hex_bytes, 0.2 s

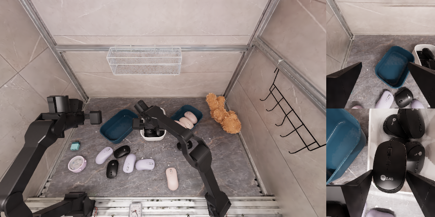R -86 693 438, -16 93 33, 99 15 7, 55. L -364 520 402, 0 65 76, 100 -1 0, 86. Camera 803, 0 76 65, 100 0 0

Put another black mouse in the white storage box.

7F68058187F87F2805795800800800800800800000
